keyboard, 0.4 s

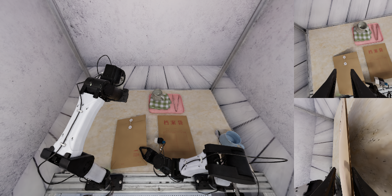R -30 722 215, -70 37 60, 46 89 -1, 34. L -138 462 418, 10 82 56, 98 0 -18, 30. Camera 802, -1 75 66, 100 1 0

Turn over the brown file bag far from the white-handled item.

R> d14 f37 w1 k4 q7 l6 z17
